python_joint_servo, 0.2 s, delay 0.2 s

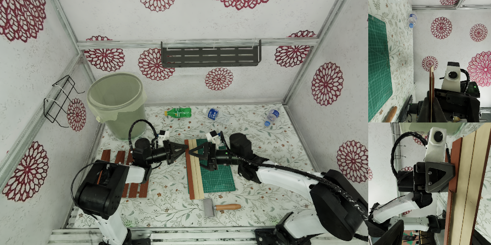R joints 33 85 42 25 -43 75, 270 13 214, 20 95 -22, 3 -23 -97, 76. L joints -18 103 38 61 57 -85, 337 47 180, 25 -97 -4, -1 -4 100, 4. Camera -104 68 878, 64 -3 -77, -7 -100 -2
right.servo_j([0.577, 1.476, 0.725, 0.438, -0.755, 1.306])
right.gripper.move(0.076)
left.servo_j([-0.308, 1.804, 0.663, 1.057, 0.993, -1.490])
left.gripper.move(0.004)

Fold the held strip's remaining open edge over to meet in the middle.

right.servo_j([0.665, 1.533, 1.107, -0.413, -0.558, 1.027])
left.servo_j([-0.326, 1.737, 0.704, 0.798, 0.958, -1.341])
left.gripper.move(0.000)
